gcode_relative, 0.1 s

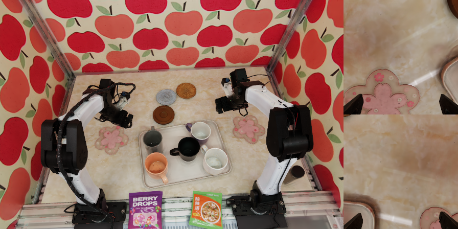R 415 -245 82, 33 12 -94, 23 -97 -4, 91. L 364 238 77, 16 -17 -97, -45 -89 8, 92. Camera -135 20 890, 54 -1 -84, -4 -100 -2

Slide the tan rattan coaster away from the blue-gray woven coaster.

T1 G91 G1 X8.9 Y8.7 Z1.0 A0.6 B-1.9 C0.8 S92.1
T2 G91 G1 X4.0 Y-5.0 Z0.1 A-0.6 B-0.9 C-2.5 S92.1
